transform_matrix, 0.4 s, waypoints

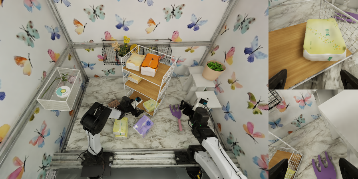R 296 -318 196, 94 -11 -32, -25 -88 -41, 89. L 363 16 57, 42 -76 -50, -87 -48 1, 89. Camera -118 60 878, 63 0 -77, -1 -100 -1
right matrix: 0.231 -0.245 0.942 0.296 -0.467 -0.877 -0.114 -0.318 0.853 -0.414 -0.317 0.196; gripper: 0.089
left matrix: 0.248 -0.875 0.416 0.363 -0.432 -0.484 -0.761 0.016 0.867 0.009 -0.498 0.057; gripper: 0.089

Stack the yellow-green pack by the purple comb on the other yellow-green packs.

right matrix: 0.230 -0.245 0.942 0.296 -0.467 -0.877 -0.114 -0.318 0.854 -0.414 -0.316 0.196
left matrix: 0.189 -0.939 0.288 0.357 -0.482 -0.344 -0.806 -0.004 0.855 0.014 -0.518 0.055
